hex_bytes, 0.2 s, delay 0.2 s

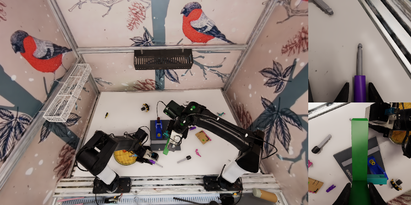R 89 669 320, -22 98 3, -91 -22 36, 24. L -27 870 247, 61 74 -28, -43 1 -90, 28. Camera 883, -1 77 64, 100 1 0

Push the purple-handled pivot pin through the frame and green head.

800800800800800800FFF803803803800800800AF4
